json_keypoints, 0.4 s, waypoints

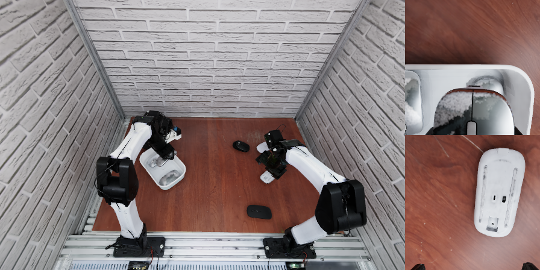R 312 -256 108, 20 -3 -98, -73 -67 -12, 78. L 367 219 141, 6 -28 -96, -72 -68 16, 56. Camera -118 60 881, 63 -1 -77, 0 -100 1
{"right": {"points": [288.3, -252.7, 225.3, 347.6, -223.3, 113.8, 275.8, -289.2, 101.6]}, "left": {"points": [359.5, 253.6, 256.1, 339.6, 193.6, 147.2, 393.9, 245.2, 135.3]}}

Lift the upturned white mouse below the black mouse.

{"right": {"points": [290.3, -258.5, 214.2, 339.9, -243.0, 95.5, 263.7, -305.0, 96.2]}, "left": {"points": [360.2, 258.6, 241.4, 340.8, 216.1, 125.6, 391.6, 262.2, 120.6]}}
